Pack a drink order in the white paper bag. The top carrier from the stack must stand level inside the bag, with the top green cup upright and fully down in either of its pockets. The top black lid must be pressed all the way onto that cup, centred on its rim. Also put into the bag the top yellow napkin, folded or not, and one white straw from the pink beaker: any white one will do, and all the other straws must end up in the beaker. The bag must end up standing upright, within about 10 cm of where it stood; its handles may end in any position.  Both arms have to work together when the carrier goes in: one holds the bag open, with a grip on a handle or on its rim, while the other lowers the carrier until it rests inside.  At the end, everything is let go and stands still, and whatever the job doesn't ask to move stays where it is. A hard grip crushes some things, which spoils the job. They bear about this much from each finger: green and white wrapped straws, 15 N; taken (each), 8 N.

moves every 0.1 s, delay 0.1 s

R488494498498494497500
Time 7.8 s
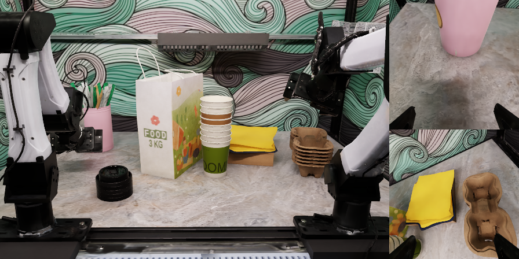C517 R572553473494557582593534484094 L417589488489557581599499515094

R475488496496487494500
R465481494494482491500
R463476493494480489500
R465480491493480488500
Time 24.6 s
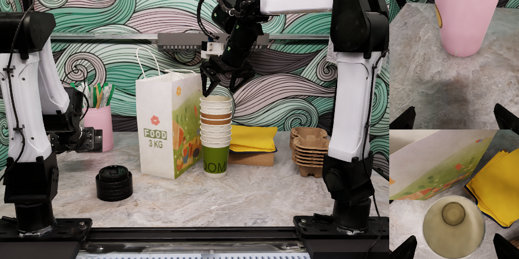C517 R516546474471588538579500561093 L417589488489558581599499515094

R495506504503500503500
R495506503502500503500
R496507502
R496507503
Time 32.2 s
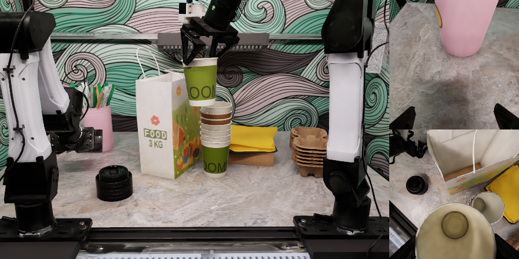C517 R502525454465587534570500571088 L417589488489558581599499515094

R486507479504499505500
R485507484505499507500
R485510487505499507500
R482518483505498507500
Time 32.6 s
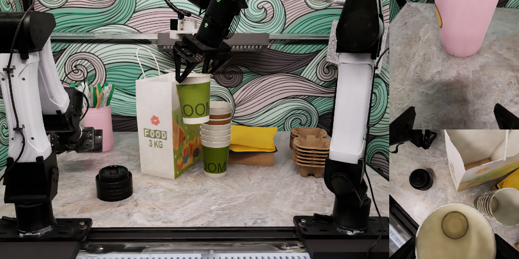C517 R498535446464588532567500574088 L417589488489558581599499515094

R485510487504499506500
R483509488504499507500
R482510487505499508500
R480519482504498507500
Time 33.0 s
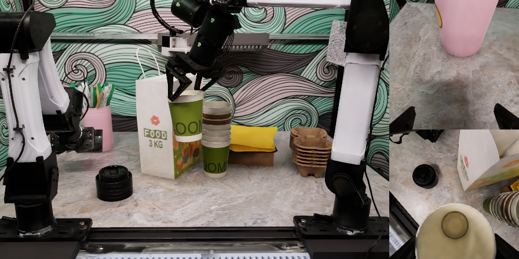C517 R493544442462587531564500577088 L417589488489558581599499515094

R485511486504498506500
R483509488504499507500
R481510488504499508500
R479520483503498507500
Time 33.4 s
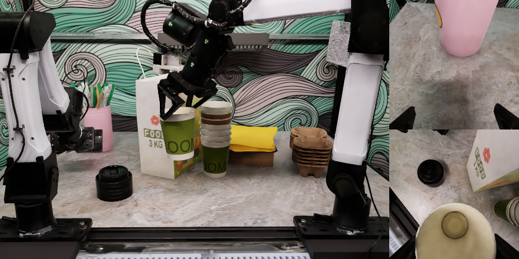C517 R489552437461587530561500579088 L417589488489558581599499515094

R484512486503498506500
R482513489503499506500
R480517489503499506500
R481524487502498505500
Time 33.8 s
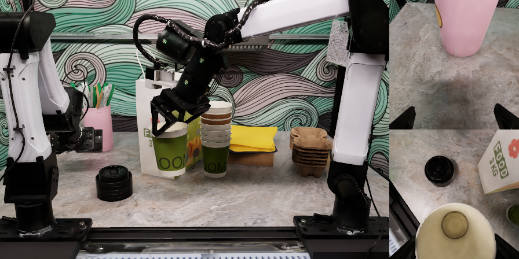C517 R484560432456585530557501582088 L417589488489558581599499515094

R483528488502499503500
R485524492502500504500
R487518494502500504500
R489512496502501504500
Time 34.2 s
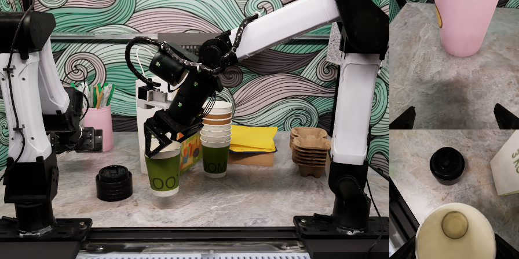C517 R481571428456585528554500584088 L417589488489558581599499515094

R492509497502501504500
R494508498502502503500
R496509499501502502500
R496508499
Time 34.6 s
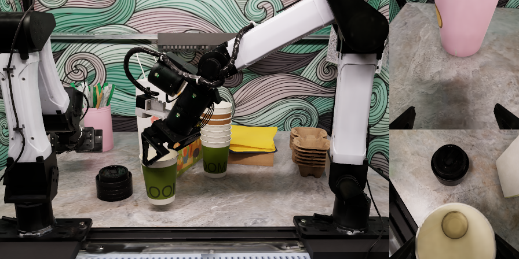C517 R479574428454584529554501584088 L417589488489558581599499515094

R497508498
R498508498
R499508498
R499506498
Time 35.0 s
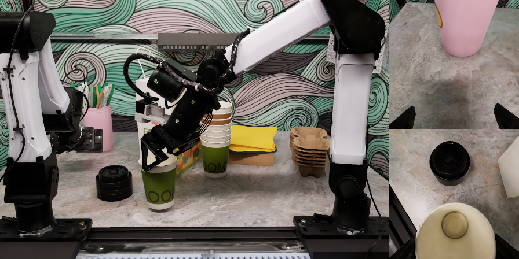C517 R479577428454584529554501584088 L417589488489558581599499515094

R498503498
R498500498
R498500498
R499500498
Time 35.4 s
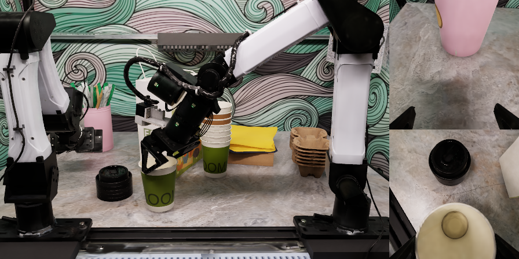C517 R479578428453584529554501584088 L417589488489558581599499515094

R499500498
R500500498
hold
hold
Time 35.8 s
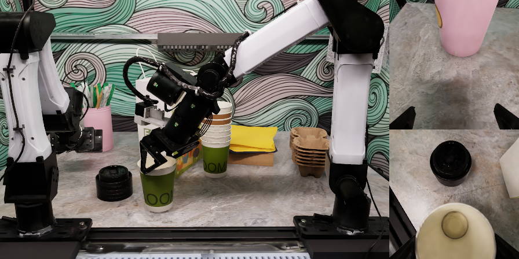C517 R479578428453583530555501584088 L417589488489558581599499515094

hold
hold
hold
hold
R500500499500499500506 L506487496499502500460
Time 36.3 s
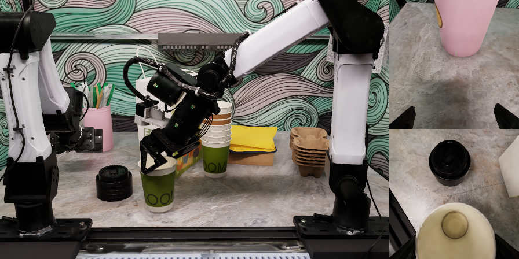C517 R479578428454583530555501583088 L417589488489558581599499515094

R500500500500499500506 L511473492499505500460
L515460489499507500460
L514464493499507500460
R509479504 L520460489496509501460
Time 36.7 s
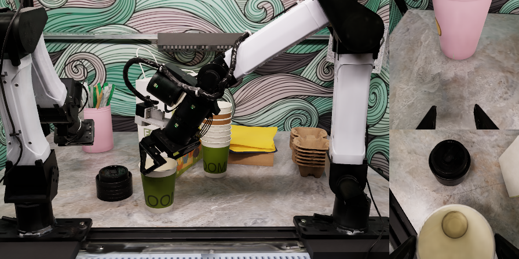C517 R479578428454583530555501583093 L419578487491555583599499511026

R518458508500498499500 L525457482492511501475
R533445518499496499495 L530444477492513501492
R543436527499495500495 L530437475493514501500
R549455528498493498495 L526452474491513501500
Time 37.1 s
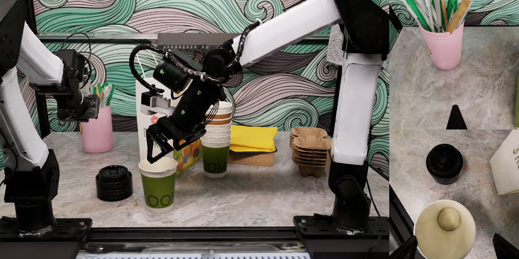C517 R486566433453583531556501583089 L427557484500554584600500501000

R549477520497491495495 L524468474488512502500
R545492513496489494495 L522476475488511502500
R533495505497490495495 L517483480490508501500
R532495506497490497495 L517478482493508501500
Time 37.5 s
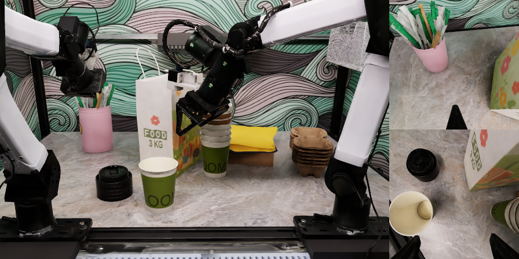C517 R500561443456585529554499584083 L434546479507560579600501490000

R534495507497490497495 L520473483494508501500
R540495513497491497495 L525464483496510501500
R533495508497492498495 L520470487497508501500
R532495505497491499495 L521477488495507501500
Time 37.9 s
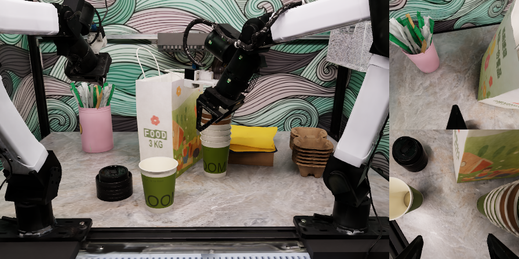C517 R511560450459587526551498586076 L441535475514561578598500482000

R533495506497490499495 L525482489493508502500
R538494511497491499495 L531477490494509501500
R529493506498491500495 L522479492496506501500
R527492506498490500495 L524486495496504501500
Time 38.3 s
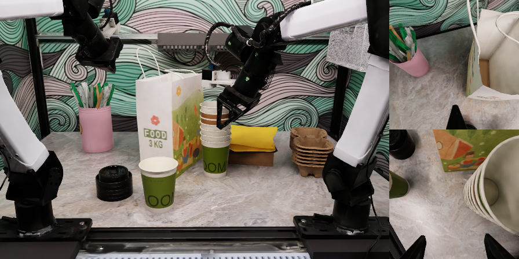C517 R522562455461589523549499587069 L451527473523564573595500470000

R528490509498489501495 L529493498496504501500
R533490514498490501495 L538495501496506501500
R526493510498491501495 L528494502497503501500
R524497507497489500495 L528494504498502501500
